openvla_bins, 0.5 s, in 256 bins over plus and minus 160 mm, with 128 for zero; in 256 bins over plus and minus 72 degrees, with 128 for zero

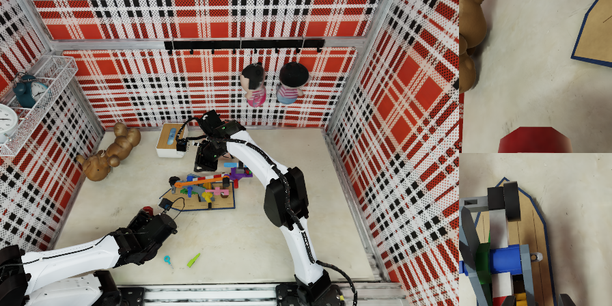R -114 47 873, -55 47 69, 6 -80 60, 29. L -287 215 838, -31 -29 91, 70 58 42, 40. Camera 879, -1 -64 -77

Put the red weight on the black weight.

128 128 128 128 128 128 78 145 123 132 135 132 130 0
